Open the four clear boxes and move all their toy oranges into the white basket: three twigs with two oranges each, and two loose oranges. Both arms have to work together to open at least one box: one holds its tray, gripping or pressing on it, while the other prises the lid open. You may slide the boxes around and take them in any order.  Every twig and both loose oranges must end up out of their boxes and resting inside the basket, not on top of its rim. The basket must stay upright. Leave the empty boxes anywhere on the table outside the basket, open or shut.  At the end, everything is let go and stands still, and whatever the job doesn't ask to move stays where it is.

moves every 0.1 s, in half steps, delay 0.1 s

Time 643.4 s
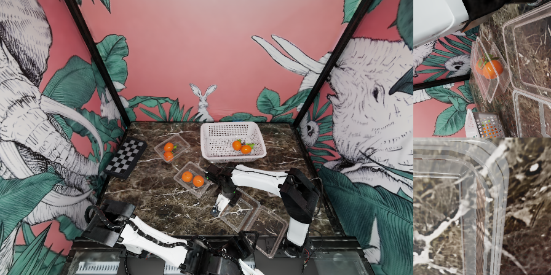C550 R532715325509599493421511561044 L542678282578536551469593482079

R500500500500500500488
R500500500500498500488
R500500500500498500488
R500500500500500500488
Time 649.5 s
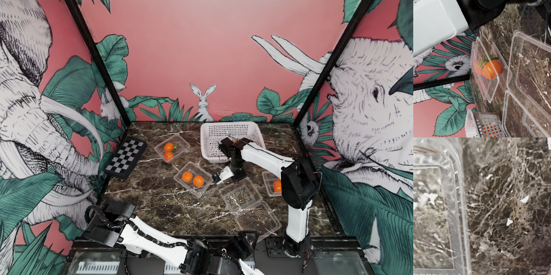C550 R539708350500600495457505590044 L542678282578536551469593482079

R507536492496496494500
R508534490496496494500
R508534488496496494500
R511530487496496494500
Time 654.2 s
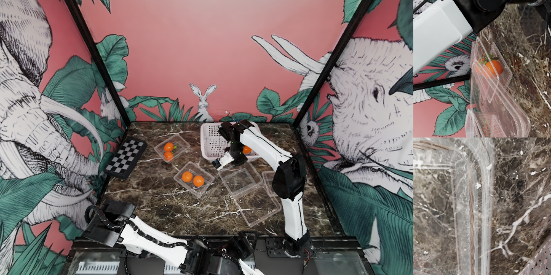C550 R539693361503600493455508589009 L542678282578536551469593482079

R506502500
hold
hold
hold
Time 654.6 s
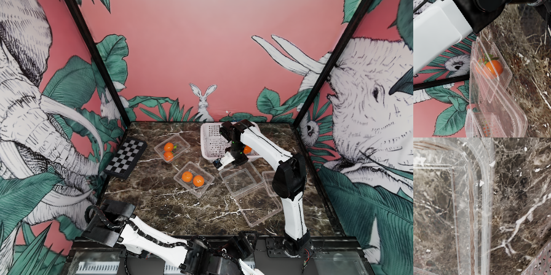C550 R540693360504600492455509589009 L542678282578536551469593482079

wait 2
R502488511503516503492
R505478521507532504492
R509466530510548508492
R509460535511554510492
R510458533511558512492
R510458531510558514492
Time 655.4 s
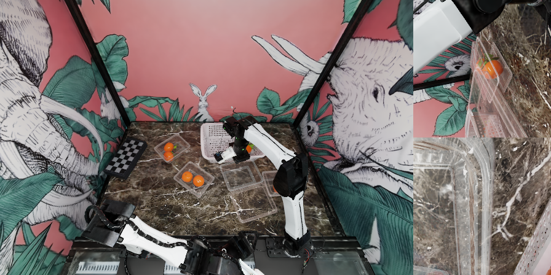C550 R543690365501600496473504596009 L542678282578536551469593482079

R514460528507558515492
R515460524507558515492
R517458523507558515492
R520458522509558516492
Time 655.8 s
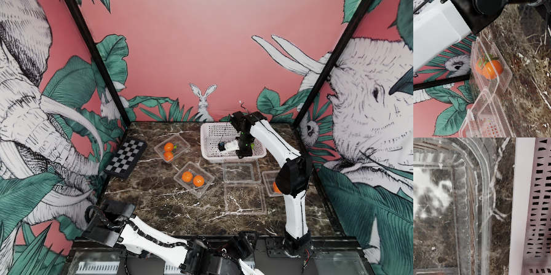C550 R547687369498600499501501600009 L542678282578536551469593482079

R523456520509558518492
R524454521509558518492
R527450520511558518492
R527450520511556517492
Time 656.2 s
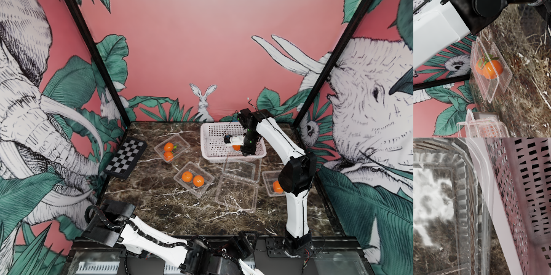C550 R553686372496600500528501596009 L542678282578536551469593482079

R527450520511556517492
R529452521511556517492
R531454521511558518492
R531454521511558518492
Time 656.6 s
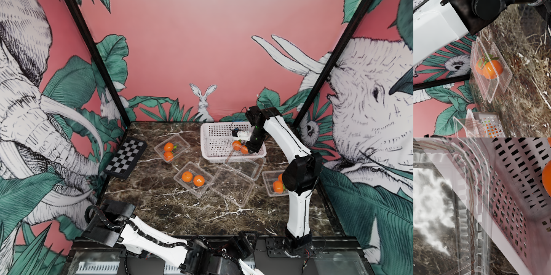C550 R559684374494600501553502585009 L542678282578536551469593482079

R531454521511558517492
R531456521511556517492
R531458521511556517492
R532456524511556517492
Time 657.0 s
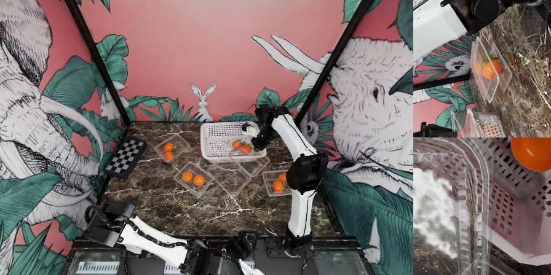C550 R566683376492600502574505567009 L542678282578536551469593482079

R534456524514558515492
R534456524514558515492
R534458524514558515492
R533458526514556515492
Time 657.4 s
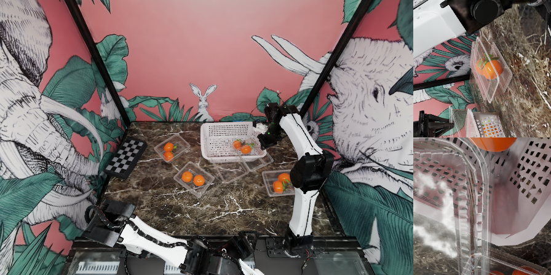C550 R574683378490599503590508543009 L542678282578536551469593482079

R533460528514556513492
R534460529516556514492
R534460531516558514492
R536462531516558514492
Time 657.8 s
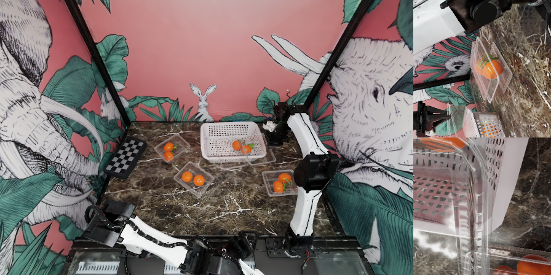C550 R581682380489599505598510517009 L542678282578536551469593482079

R536462531517558512492
R537464534517558512492
R537464534517556512492
R539466535515558512492
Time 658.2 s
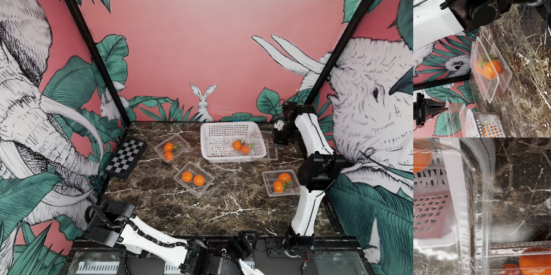C550 R588682382488599507598513489009 L542678282578536551469593482079

R538468536515558512492
R538474536515558512492
R538482536513558511492
R540488537511558510492
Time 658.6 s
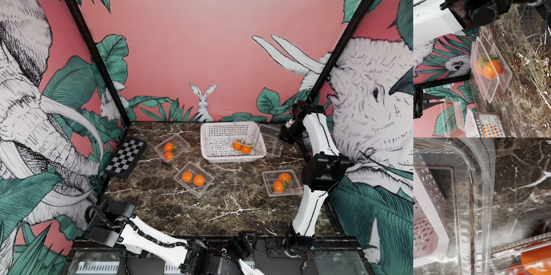C550 R595680385488599512591516462009 L542678282578536551469593482079

R541490540512558508492
R543494542512558508492
R543498542510558508492
R543498542510558508492
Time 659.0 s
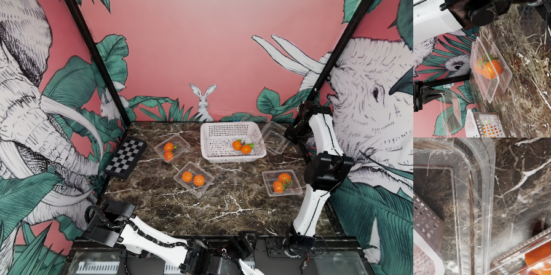C550 R602681387489598514576518438009 L542678282578536551469593482079

R543502542511558506492
R543504540511558506492
R543508542509560503492
R544516543508560501492
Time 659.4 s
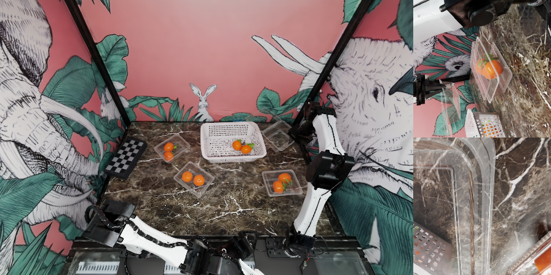C550 R608683390490598515556519419009 L542678282578536551469593482079

R542526544506560500492
R542530544507560498492
R538540543506560496492
R536550542504560495492
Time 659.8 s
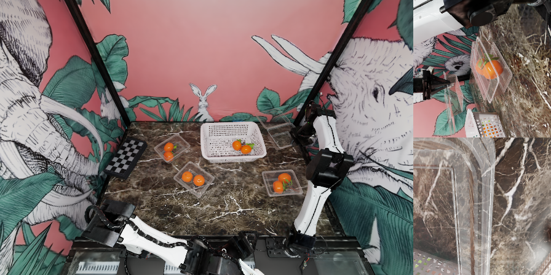C550 R613689393492599515532517407009 L542678282578536551469593482079

R529566540502558494492
R524576540500554494492
R518552534503540492492
R516546533505530491492
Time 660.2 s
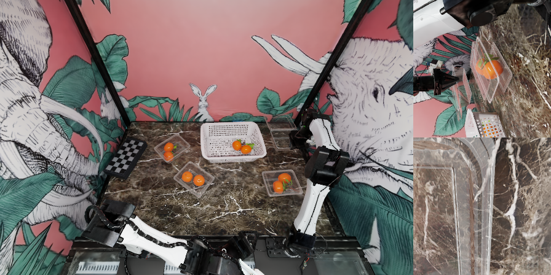C550 R616700396496599511507512401009 L542678282578536551469593482079

R511538529507522492492
R507540528507518492492
R505534527506512494492
R502530524506506494492
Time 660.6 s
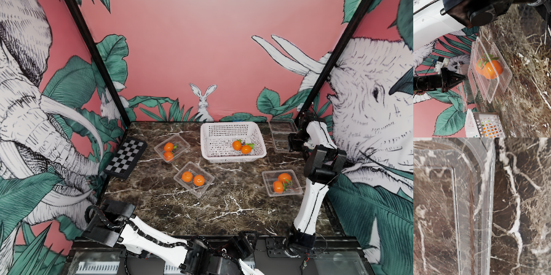C550 R618706397497599510497510401009 L542678282578536551469593482079

R503524522506502494492
R502522518506500494492
R500522517506500494492
R500516517506498494492
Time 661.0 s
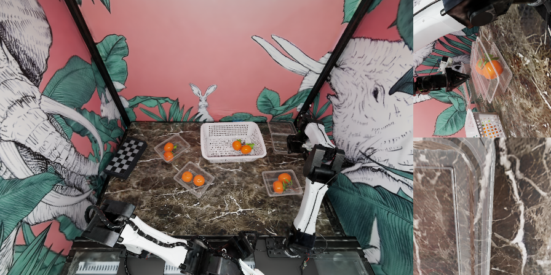C550 R618710398497600509496509401009 L542678282578536551469593482079

R501512515506500494492
R500512513506500494492
R499516508504500495492
R501510511504500495492
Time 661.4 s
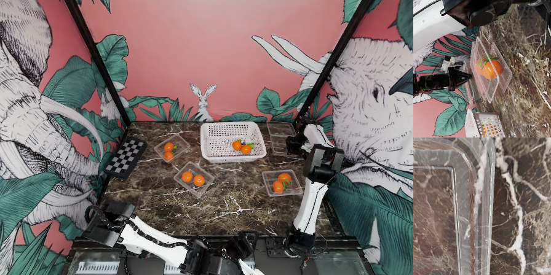C550 R617713397497600509496508400009 L542678282578536551469593482079

R499504510504500495492
R499504508
R499504508
R499504508
R499504508
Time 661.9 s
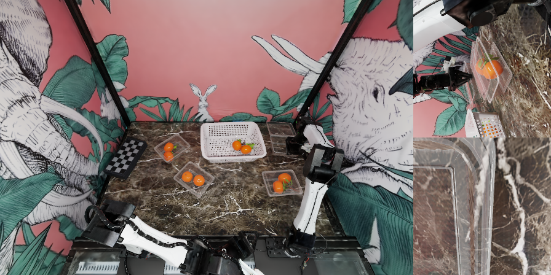C550 R618713398498600509496509400009 L542678282578536551469593482079

R498502506
R499502504
hold
hold
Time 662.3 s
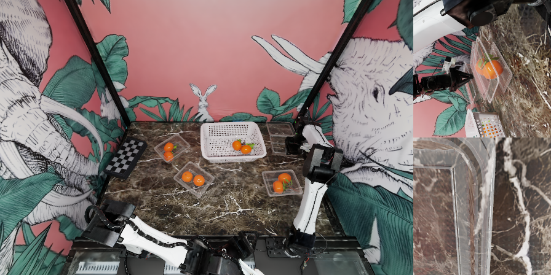C550 R618714398500600510497510401009 L542678282578536551469593482079

hold
R497498501501500503532 L505502504500508500500
R498498499499500502532 L509506510499518497500
R498496495497500501524 L508512520499522497500
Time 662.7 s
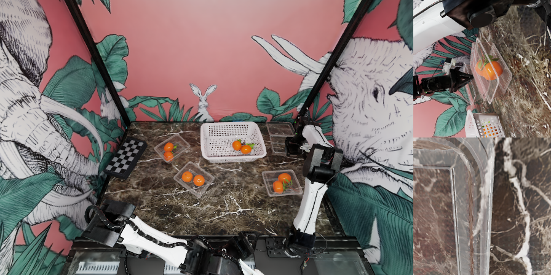C550 R617714398500600510497510401028 L543678282579536549469593483079

R498490493497500501500 L503516528499520497500
R496470486493500502500 L502508526499520496500
R495448479490500503500 L501502522498520493500
R498422489495498502500 L503500516499522491500
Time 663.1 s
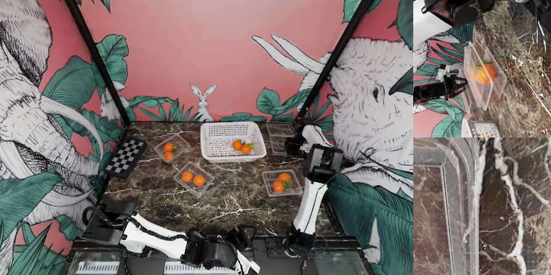C550 R617714397499600507496507400040 L542683288581538544465592484079

R499406496500494500500 L504498512499524491500
R500408487500482500500 L503504516501530490500
R501416473500468500500 L500510523501534490500
R501440454496458501500 L495514528503532491500
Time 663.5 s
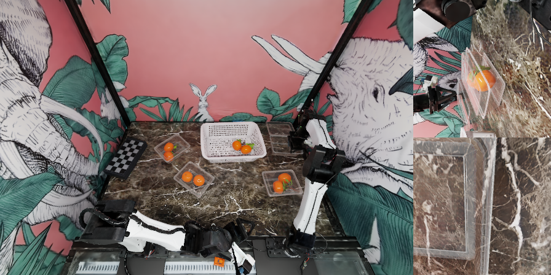C550 R617702397499600509500509400040 L542686293585538537465592486079

R500450445496450501500 L494512523503530491500
R504456440498448499500 L497510516503528491500
R504464438498444499500 L495514513503528491500
R502476439498442499500 L496518511503528492500
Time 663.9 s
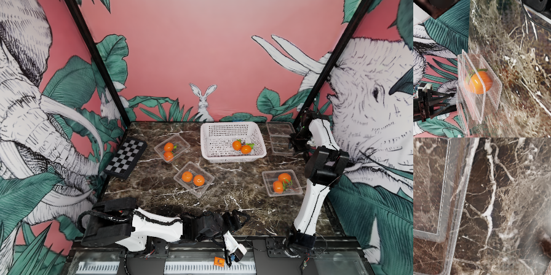C550 R616699391497600504518505402040 L540690299588537530465593488079

R501484443500440500500 L494524511504528495500
R500492445502440501500 L493522508504526495500
R504492453504440499500 L493520508504526495500
R507486473509456499500 L496514501503520497500
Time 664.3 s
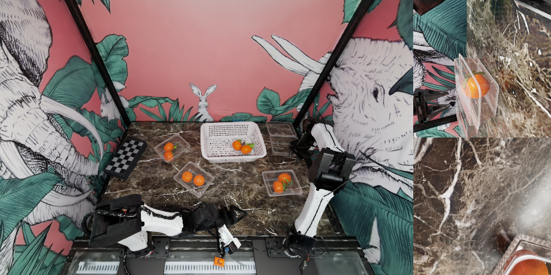C550 R615701379495600497544499410040 L539694304591536522465593491079

R507486481510458497500 L494512500501518496500
R505488485511460498500 L494512500501516496500
R505492480509460499500 L490518503501516498500
R508486490510470497500 L491516501503512499500
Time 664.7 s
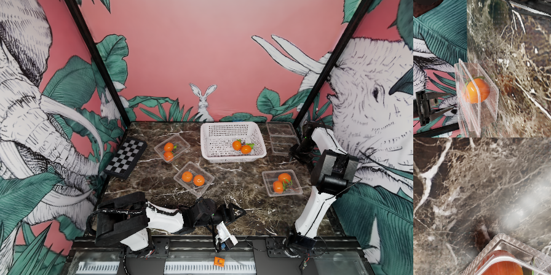C550 R614704371494600494563499422040 L538696307592535516466594494079

R508482494510478497500 L492514497502510501500
R508482494508484496500 L492514497500508500500
R506482489507486498500 L492518504
R506484489505486498500 L489520507499504502500
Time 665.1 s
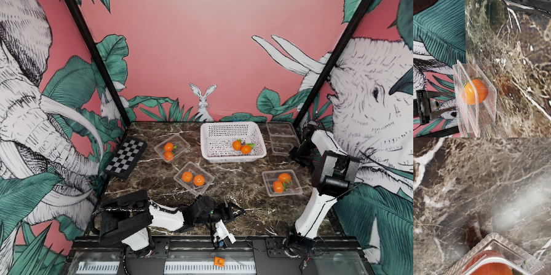C550 R614705369494600494571500429040 L537698308593535514466594495079

R506484489505488498500 L489520507499504504500
R508484490505488498500 L490516505
R508480494507492498500 L491514501
R509476499508494496500 L493514496
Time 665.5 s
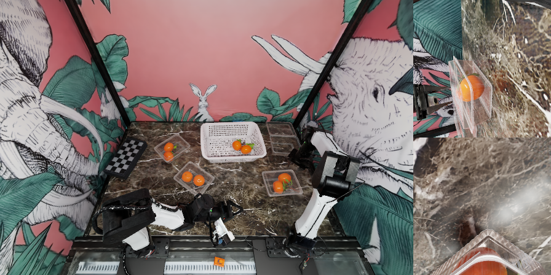C550 R613706366493599492574500433040 L537699310592535515465594494079

R509474503508496496500 L494512494
R509476503508496496500 L494510494
R509476503508496496500 L493510496
R509476503508498496500 L493510496
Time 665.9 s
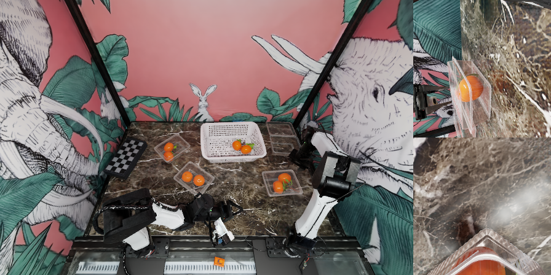C550 R613706366493600493575500434040 L536700310592536514465593494079

R508480503505498498500 L495510496
R508486501 L499506497
R504494501
R502496501
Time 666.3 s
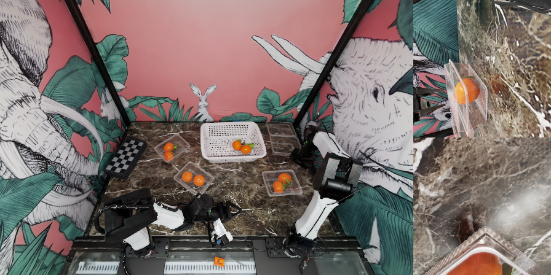C550 R614704366494600495576501435040 L536701309592536512464593495079

R501496503
hold
hold
hold
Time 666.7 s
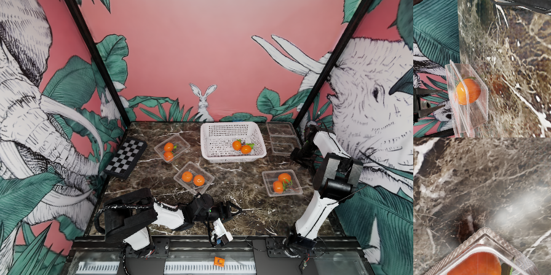C550 R614703367495600496576501435040 L536701309592536512464593495079

R499504497
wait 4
R505522510503500499500 L498498499499498502500
R509542522508500496500 L498498499499498504500
R509564518505500498500 L498492499
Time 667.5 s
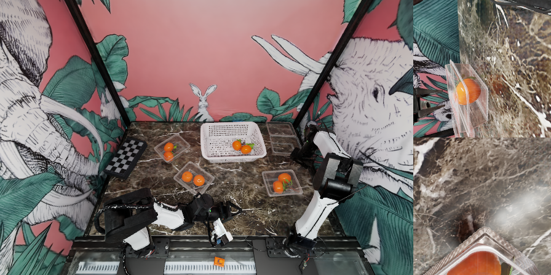C550 R615703367495600496576501435040 L536701309592536512464593495079

R505580510 L498486499
R500570500498500499500 L500476500
R496556494496502501500 L503472503
R488534485 L505470504
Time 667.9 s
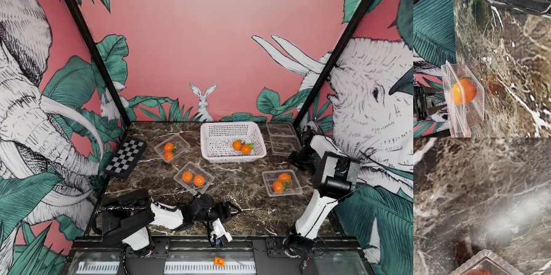C550 R615712367496600497576501435040 L535701309592538512462592494079

R481524476 L507470504
R469518466494502504500 L507466504
R459504465494502506500 L504466506
R446492467492502510500 L505466504
